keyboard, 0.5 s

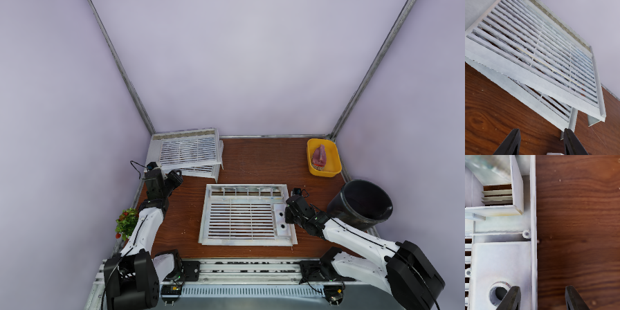R 256 844 341, -3 84 55, 100 5 -3, 42. L -275 719 470, 8 49 87, 78 -58 25, 41. Camera 891, -2 78 63, 100 2 0

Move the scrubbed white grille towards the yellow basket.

L> r1 w1
